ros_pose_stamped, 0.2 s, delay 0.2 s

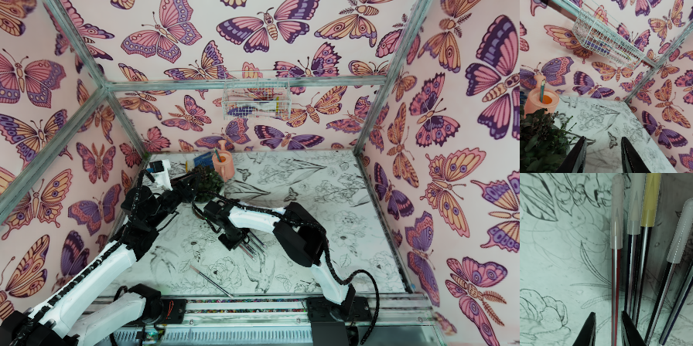R 222 42 35, 3 2 -100, 72 -69 1, 26. L 329 152 319, 85 -52 -3, -43 -73 53, 32. Camera -119 -64 864, 64 1 -77, -1 -100 -2
right_pose: {position: {x: 0.2220, y: 0.0424, z: 0.0348}, orientation: {x: -0.920, y: -0.392, z: -0.017, w: 0.003}}
right_gripper: {position: 0.0256}
left_pose: {position: {x: 0.3294, y: 0.1516, z: 0.3189}, orientation: {x: 0.718, y: 0.003, z: 0.591, w: 0.368}}
left_gripper: {position: 0.0320}

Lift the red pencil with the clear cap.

right_pose: {position: {x: 0.2226, y: 0.0433, z: 0.0240}, orientation: {x: -0.920, y: -0.391, z: -0.018, w: 0.004}}
right_gripper: {position: 0.0265}
left_gripper: {position: 0.0318}
